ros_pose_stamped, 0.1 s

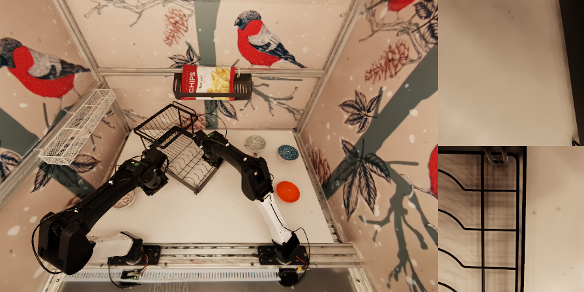R 407 -25 92, 28 -15 -95, -55 -84 -3, 40. L 248 229 135, 29 3 -96, 67 -72 18, 33. Camera -139 -32 861, 65 -1 -76, 0 -100 1
right_pose: {position: {x: 0.4069, y: -0.0245, z: 0.0917}, orientation: {x: 0.945, y: -0.284, z: 0.159, w: 0.030}}
right_gripper: {position: 0.0404}
left_pose: {position: {x: 0.2483, y: 0.2286, z: 0.1347}, orientation: {x: 0.916, y: 0.373, z: 0.144, w: 0.040}}
left_gripper: {position: 0.0334}

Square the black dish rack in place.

right_pose: {position: {x: 0.4119, y: -0.0310, z: 0.0711}, orientation: {x: 0.942, y: -0.289, z: 0.167, w: 0.045}}
right_gripper: {position: 0.0400}
left_pose: {position: {x: 0.2434, y: 0.2278, z: 0.1344}, orientation: {x: 0.928, y: 0.336, z: 0.137, w: 0.086}}
left_gripper: {position: 0.0340}
